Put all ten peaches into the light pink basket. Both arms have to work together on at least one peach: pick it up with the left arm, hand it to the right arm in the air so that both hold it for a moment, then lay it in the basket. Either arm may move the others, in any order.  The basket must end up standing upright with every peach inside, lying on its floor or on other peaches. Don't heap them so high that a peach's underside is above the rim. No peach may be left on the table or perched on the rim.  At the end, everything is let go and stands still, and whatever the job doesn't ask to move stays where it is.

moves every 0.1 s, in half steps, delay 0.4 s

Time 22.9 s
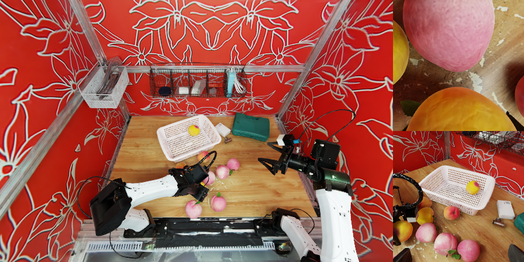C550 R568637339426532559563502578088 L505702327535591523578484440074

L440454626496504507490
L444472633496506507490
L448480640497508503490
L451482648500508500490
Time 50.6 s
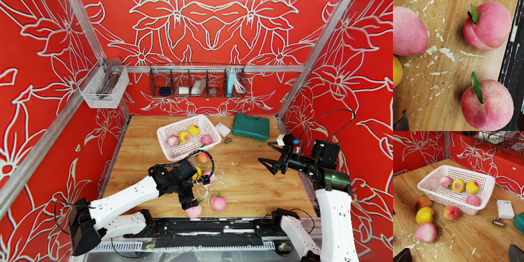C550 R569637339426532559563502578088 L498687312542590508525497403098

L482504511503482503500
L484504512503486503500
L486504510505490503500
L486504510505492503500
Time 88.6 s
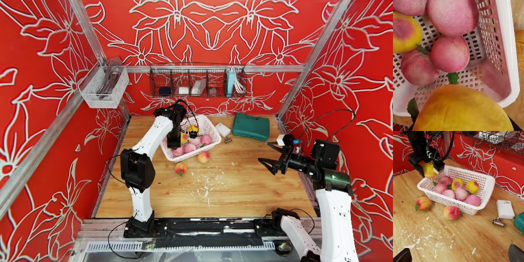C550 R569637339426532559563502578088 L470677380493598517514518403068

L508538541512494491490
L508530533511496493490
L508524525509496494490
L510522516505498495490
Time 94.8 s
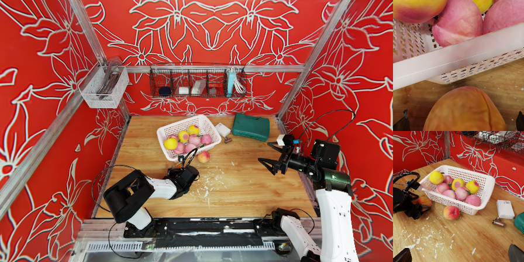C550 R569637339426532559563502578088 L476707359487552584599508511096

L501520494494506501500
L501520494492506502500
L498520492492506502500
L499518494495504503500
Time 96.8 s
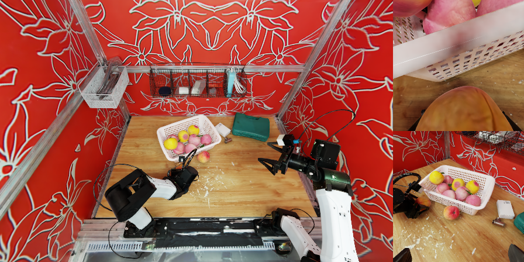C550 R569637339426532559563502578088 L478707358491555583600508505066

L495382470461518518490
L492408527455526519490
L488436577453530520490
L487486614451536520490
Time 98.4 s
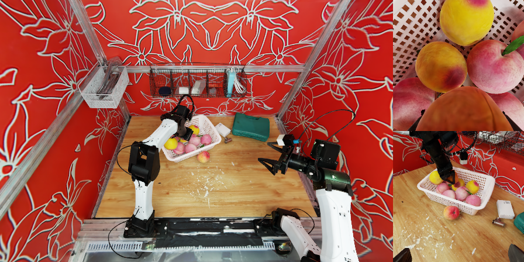C550 R569637339426532559563502578088 L482689401512592538591506458067

L502522510
L501518506
L501514506
L501514504
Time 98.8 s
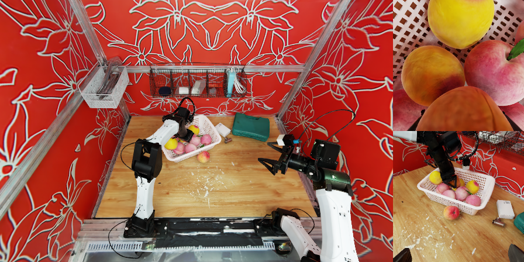C550 R569637339426532559563502578088 L483694403513592536589505454067

L500514502
L500512502
L500508502
L502506500
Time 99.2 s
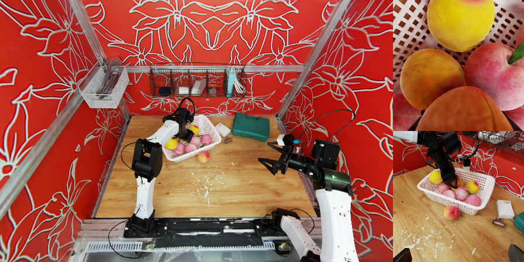C550 R569637339426532559563502578088 L483695404514592537589505454067

L502504500
hold
hold
hold
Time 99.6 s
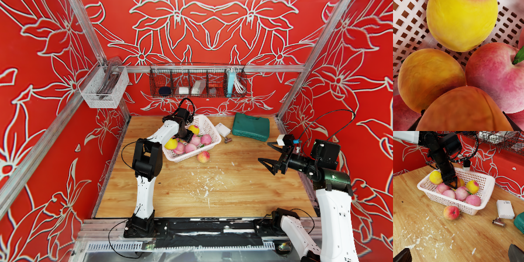C550 R569637339426532559563502578088 L483696404515592536589504454067

hold
hold
hold
hold
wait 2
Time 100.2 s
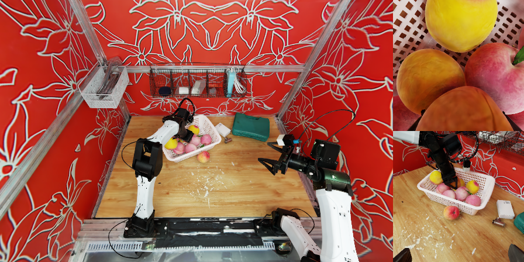C550 R569637339426532559563502578088 L483697404515592536589504454067

hold
hold
L502498500500500500515
L502498500500500500515
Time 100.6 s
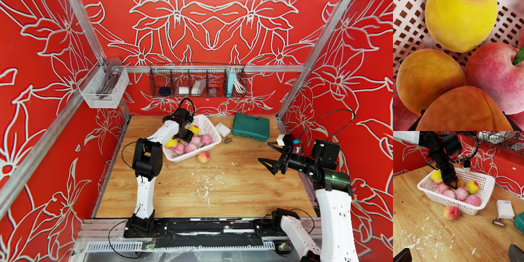C550 R569637339426532559563502578088 L483697404515592536589504454067

L502498500500500500513
L500494500
L501468498
L503444497
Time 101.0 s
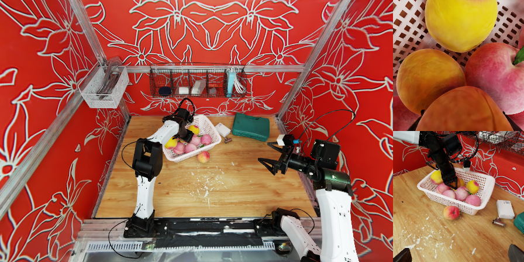C550 R569637339426532559563502578088 L483697404515592536589504454073

L515406486512488497500
L525378475521474493500
L548386437535454490500
L569390409548438486500
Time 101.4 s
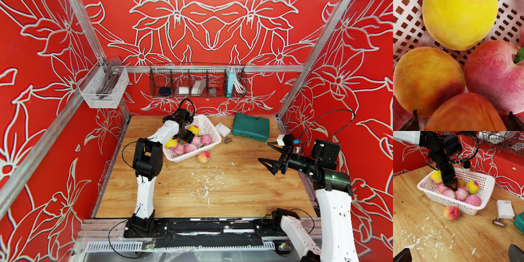C550 R569637339426532559563502578088 L483697404515593534589503454080

L580430396557426482516
L583460410567416478516
L569492428570408473509
L559504438572404472500
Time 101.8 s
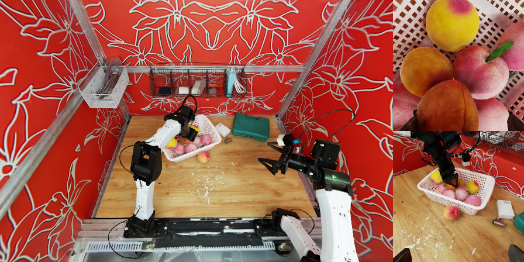C550 R569637339426532559563502578088 L489686397513590542592504462080

L544506454573408470500
L535512465571412470500
L510530481556430476500
L490536492541446484500
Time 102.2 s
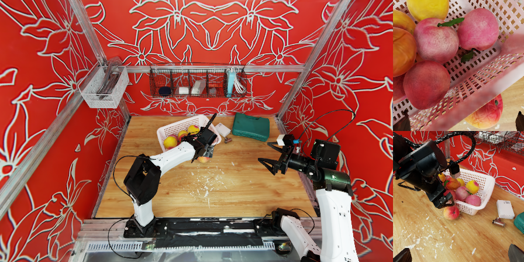C550 R569637339426532559563502578088 L506687375501578562599507489096

L477506508532462486500
L478486511524474490500
L482478509519484495500
L483480506516488498500
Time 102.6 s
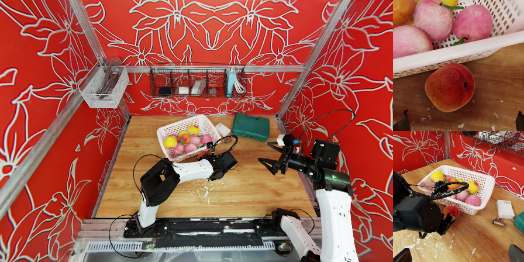C550 R569637339426532559563502578088 L516695365486562577598497520096

L484482504513492501500
L484484504511492503500
L486486501509494504500
L490488502507496502500
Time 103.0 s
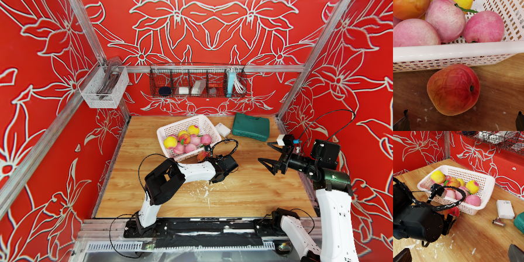C550 R569637339426532559563502578088 L515697366481557580595489530096

L494492501
L498494500
L500494500
L502496500
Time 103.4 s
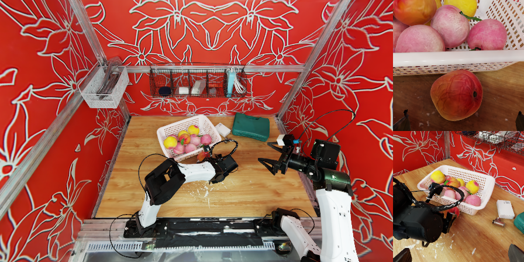C550 R569637339426532559563502578088 L513696367478554582594489532096

L502496500
L502496500
L502496500
L502496500
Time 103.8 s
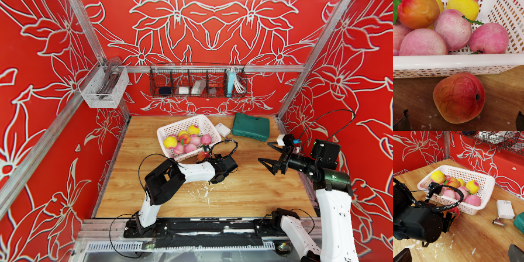C550 R569637339426532559563502578088 L512695367477552582594489533096

L502496500
L502496500
L502496500
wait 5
L497518513
L492536525
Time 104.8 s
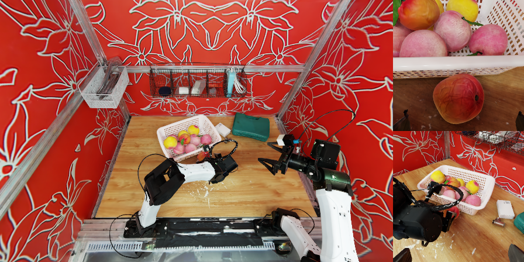C550 R569637339426532559563502578088 L513695367477552582594489533096

L490554533
L486568543
L492574543
L495580538495504505500
L497572532495504505500
L499564529495504503500
L499556523497504503500
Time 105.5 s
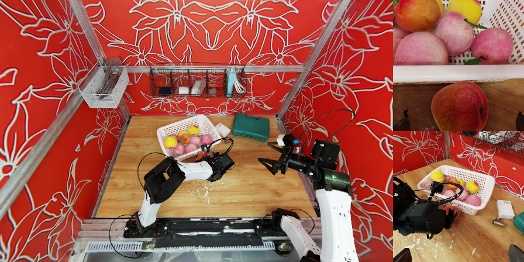C550 R569637339426532559563502578088 L510698371477551583593486534096

L498552519495504503500
L498546511495504505500
L498542507493504506500
L497538503493502506500
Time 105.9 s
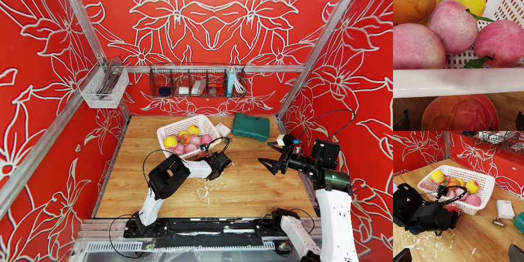C550 R569637339426532559563502578088 L510705376478551583593486534096

L494538501493502506500
L494538499494502508500
L494538499494502508500
L494534499493502506500
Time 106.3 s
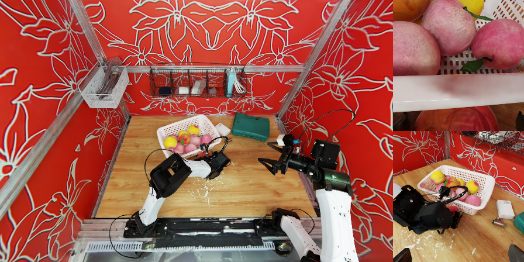C550 R569637339426532559563502578088 L510706378479551584593485533096

L496520499
L498506500
hold
hold
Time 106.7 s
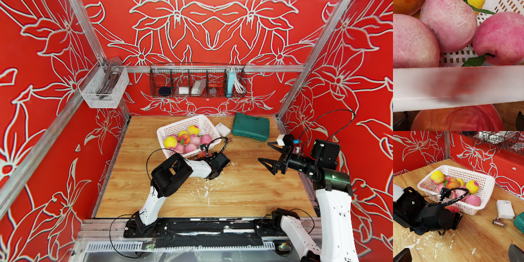C550 R569637339426532559563502578088 L510709378478552583594487533096

hold
hold
L500498500500500500460
L500498500500500500460
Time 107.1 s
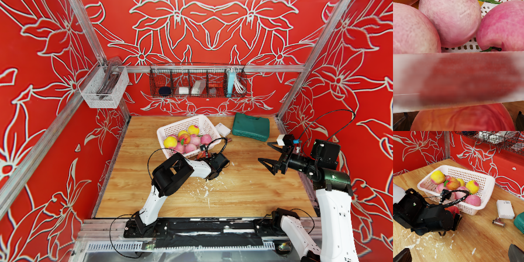C550 R569637339426532559563502578088 L509711378478553582594488532096

L500496500500500500460
L500496500500500500460
L504478485500498500460
L507460469500500500460
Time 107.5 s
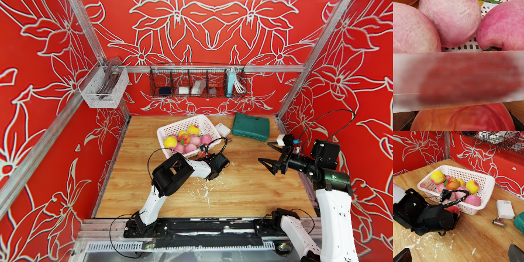C550 R569637339426532559563502578088 L509711378478553582594488532075

L513426445
L518392428500502500490
L522352421498504500490
L519326425496504501490
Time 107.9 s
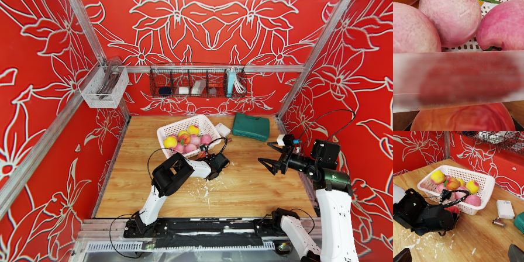C550 R569637339426532559563502578088 L509711378478553582594489532072

L505318468495504503490
L488326501492506508490
L473370560487508513490
L464410605483512516490
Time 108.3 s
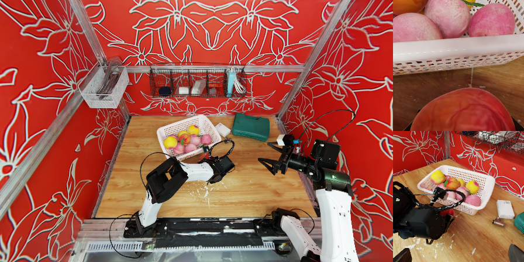C550 R569637339426532559563502578088 L513699367481556580596492528072

L461454637480516517490
L474492648480522517490
L488534645478526518490
L497552641479530513490
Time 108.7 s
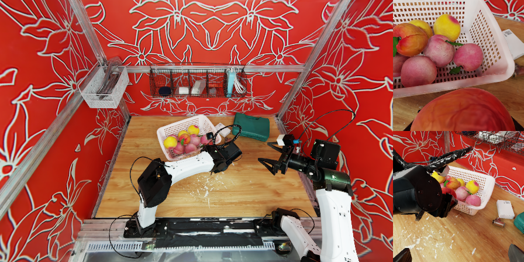C550 R569637339426532559563502578088 L515673371484558580596491526072

L502566629483528508490
L504574620487528505490
L509574595492524502490
L513570579496520499490
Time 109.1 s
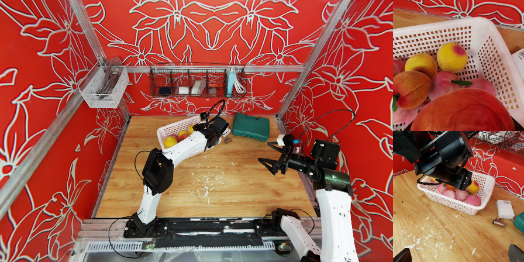C550 R569637339426532559563502578088 L507672396482565574597500523072

L516554558501514496490
L520536549507510494490
L518518539510506491490
L517510535510504491490
